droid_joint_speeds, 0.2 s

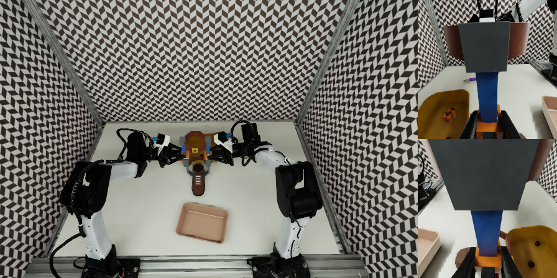R joints 11 107 72 -12 -71 -47, 379 -61 189, 1 97 -24, 100 -1 1, 25. L joints -12 112 59 50 78 6, 379 53 199, 0 -100 -1, -100 0 -4, 25. Camera -114 -56 892, 63 0 -77, -1 -100 -1

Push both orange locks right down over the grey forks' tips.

[0.01, 0.00, -0.03, 0.00, 0.08, 0.05, 0.78, 0.00, 0.09, -0.02, -0.06, 0.01, 0.02, 0.78]
